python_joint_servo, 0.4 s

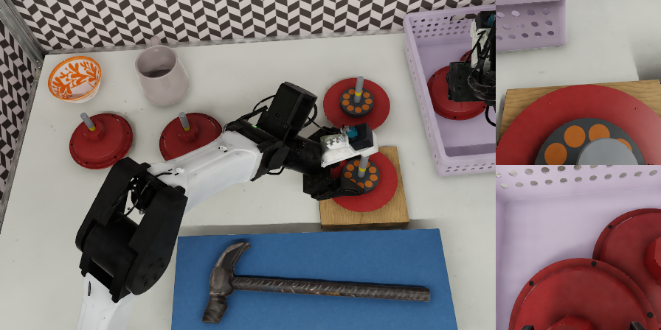R joints -1 129 96 -13 -4 -2, 593 -306 65, 69 4 -73, 4 -100 -2, 54. L joints -34 132 95 -15 42 40, 394 -95 56, 0 -81 -59, -100 -1 2, 64. Camera -3 -6 847, 46 11 -88, 6 -99 -10
right.servo_j([-0.025, 2.247, 1.678, -0.228, -0.064, -0.032])
right.gripper.move(0.054)
left.servo_j([-0.598, 2.308, 1.658, -0.261, 0.727, 0.701])
left.gripper.move(0.064)

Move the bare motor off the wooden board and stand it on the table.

right.servo_j([-0.024, 2.145, 1.711, -0.373, -0.080, -0.058])
left.servo_j([-0.598, 2.275, 1.674, -0.236, 0.753, 0.698])
left.gripper.move(0.023)
